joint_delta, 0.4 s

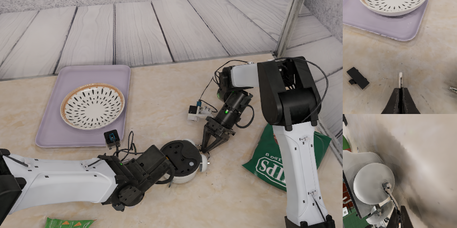R joints 4 137 97 -80 -40 -40, 327 -173 21, -44 62 -66, 34 -56 -75, 5. L joints -59 102 54 -25 -43 -65, 274 73 58, 70 17 -69, 22 -97 -1, 4. Camera -123 0 718, 65 -10 -75, -16 -99 0

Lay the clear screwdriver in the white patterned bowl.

R500500500500500500495 L544421504494639750496
